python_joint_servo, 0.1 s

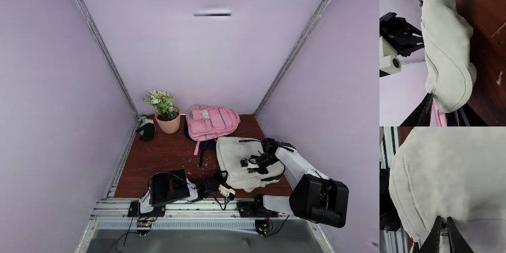R joints -13 80 52 -72 -16 -107, 187 -301 85, -9 31 -95, 100 4 -8, 9. L joints -77 118 43 59 -23 86, 171 -149 70, 58 -77 -26, -13 22 -97, 33. Camera -51 61 790, 64 1 -77, 0 -100 -1
right.servo_j([-0.221, 1.397, 0.913, -1.251, -0.282, -1.864])
right.gripper.move(0.009)
left.servo_j([-1.350, 2.061, 0.743, 1.037, -0.405, 1.492])
left.gripper.move(0.033)

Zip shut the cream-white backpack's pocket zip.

right.servo_j([-0.326, 1.490, 0.983, -1.352, -0.378, -1.954])
right.gripper.move(0.003)
left.servo_j([-1.350, 2.067, 0.739, 0.964, -0.411, 1.477])
left.gripper.move(0.000)
